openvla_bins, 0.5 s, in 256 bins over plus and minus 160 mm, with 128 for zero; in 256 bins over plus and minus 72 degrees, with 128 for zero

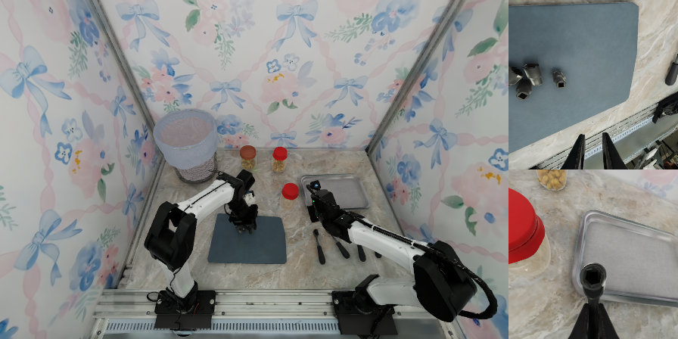R 259 140 890, 6 -16 98, 95 -28 -11, 10. L -9 220 839, 38 74 56, 91 -18 -38, 16. Camera 901, 1 -63 -78

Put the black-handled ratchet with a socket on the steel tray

148 73 193 115 125 147 0 114 146 146 142 109 143 24
